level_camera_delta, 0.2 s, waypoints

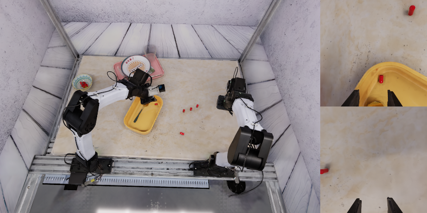R 345 830 470, 9 91 41, 98 0 -21, 30. L -27 851 531, 53 80 26, 15 21 -97, 32. Camera 951, 1 87 48, 100 -1 0

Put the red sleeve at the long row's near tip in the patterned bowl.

R501500500500500499501 L500501499500502500499
